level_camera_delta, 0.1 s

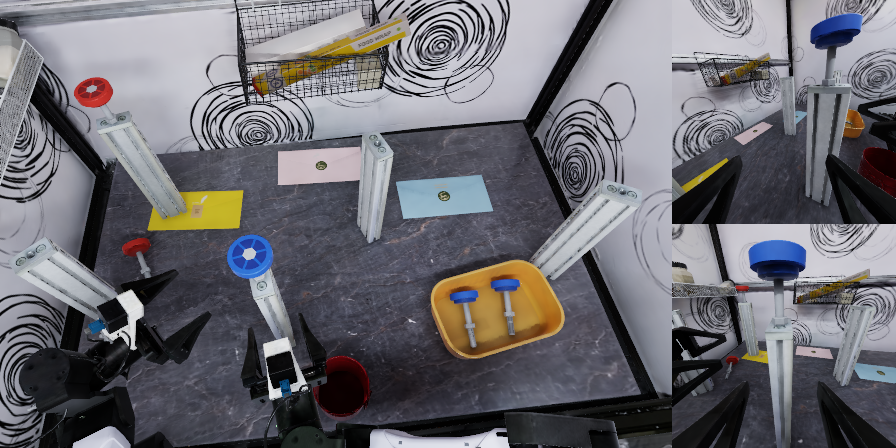R -96 603 169, -29 -3 96, 96 3 29, 69. L -241 610 221, 74 -4 67, 68 7 -73, 89. Camera 865, -1 87 50, 100 1 0

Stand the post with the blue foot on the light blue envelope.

R500519503500501497499 L498514501496497499501
